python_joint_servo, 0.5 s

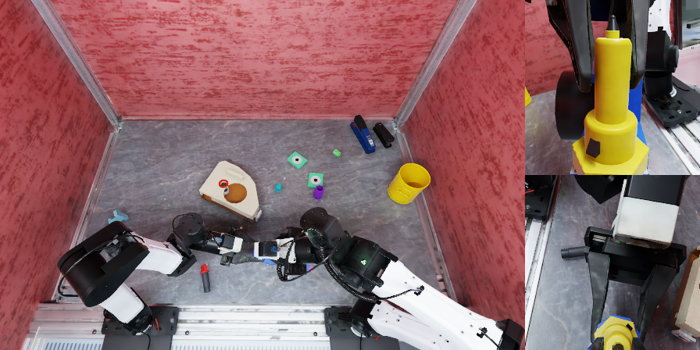R joints 51 51 45 -32 -23 -35, 132 -44 222, 16 79 -59, 96 -1 26, 13. L joints -41 97 21 71 60 15, 150 -22 155, -20 -98 -4, -96 20 -20, 36. Camera -83 -38 924, 52 1 -85, 1 -100 -1
right.servo_j([0.887, 0.895, 0.791, -0.562, -0.396, -0.617])
right.gripper.move(0.013)
left.servo_j([-0.713, 1.688, 0.373, 1.247, 1.042, 0.265])
left.gripper.move(0.036)

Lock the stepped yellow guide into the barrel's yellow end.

right.servo_j([1.124, 0.798, 0.708, -0.461, 0.030, -0.205])
right.gripper.move(0.000)
left.servo_j([-0.714, 1.695, 0.371, 1.281, 1.026, 0.261])
left.gripper.move(0.000)
